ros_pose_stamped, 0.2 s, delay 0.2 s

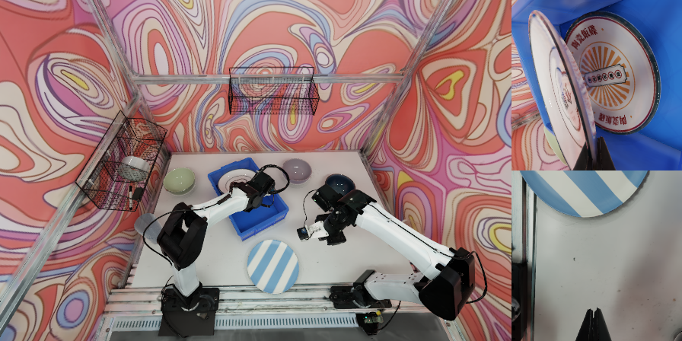R 164 -169 153, 0 12 -99, 98 19 2, 0. L 373 115 126, 62 23 -75, -71 -24 -66, 5. Camera -128 66 890, 64 0 -77, -1 -100 -1
right_pose: {position: {x: 0.1640, y: -0.1692, z: 0.1535}, orientation: {x: -0.635, y: -0.770, z: -0.046, w: 0.041}}
right_gripper: {position: 0.0000}
left_pose: {position: {x: 0.3732, y: 0.1150, z: 0.1264}, orientation: {x: -0.764, y: 0.541, z: -0.198, w: 0.291}}
left_gripper: {position: 0.0050}

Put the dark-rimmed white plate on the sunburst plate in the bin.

right_pose: {position: {x: 0.1638, y: -0.1693, z: 0.1536}, orientation: {x: -0.635, y: -0.770, z: -0.045, w: 0.041}}
left_pose: {position: {x: 0.3730, y: 0.1127, z: 0.0731}, orientation: {x: -0.766, y: 0.538, z: -0.188, w: 0.298}}
left_gripper: {position: 0.0000}
